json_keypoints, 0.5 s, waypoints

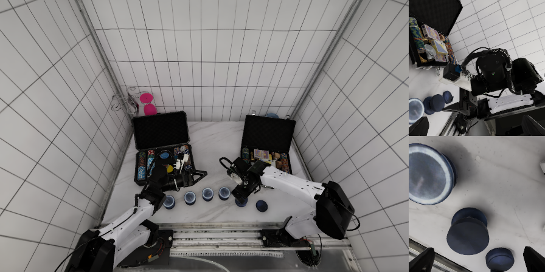R 187 -134 85, 5 1 -100, 68 -73 3, 93. L 207 70 233, 29 -96 -6, -36 -16 92, 93. Camera -122 66 892, 64 -1 -77, -1 -100 0
{"right": {"points": [181.1, -135.3, 205.0, 149.1, -92.7, 83.7, 225.4, -175.5, 86.7]}, "left": {"points": [172.9, 184.9, 239.3, 186.9, 61.0, 284.2, 227.8, 79.3, 180.9]}}

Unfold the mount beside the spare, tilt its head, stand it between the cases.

{"right": {"points": [177.4, -134.1, 202.8, 138.2, -94.5, 82.5, 216.8, -175.1, 83.0]}, "left": {"points": [171.2, 180.8, 242.3, 179.5, 58.8, 293.5, 221.4, 70.0, 189.6]}}
